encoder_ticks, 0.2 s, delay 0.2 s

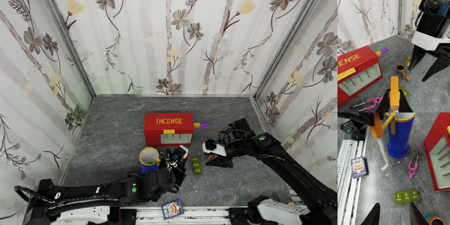R joints 23 67 58 -57 -42 -57, 187 -104 201, 1 73 -69, 100 -2 0, 41. L joints -79 58 42 -6 -38 -14, 163 5 257, 73 -61 -29, -64 -77 -1, 12. Camera -123 75 891, 63 -2 -77, -1 -100 1
2312,2812,2705,1402,1575,1401,41,1150,2707,2521,1984,1620,1889,12

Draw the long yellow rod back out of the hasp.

2312,2812,2705,1402,1575,1401,42,1049,2791,2442,2023,1447,1707,0
